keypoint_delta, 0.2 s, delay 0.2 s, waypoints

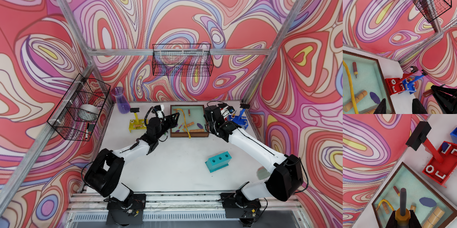R 234 641 526, 18 50 85, 58 64 -50, 13. L 21 633 518, 62 6 78, 55 -75 -37, 27. Camera 885, -1 77 64, 100 1 0

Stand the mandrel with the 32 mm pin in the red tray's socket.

R484573553572480488576451490 L501494501502496499495500504
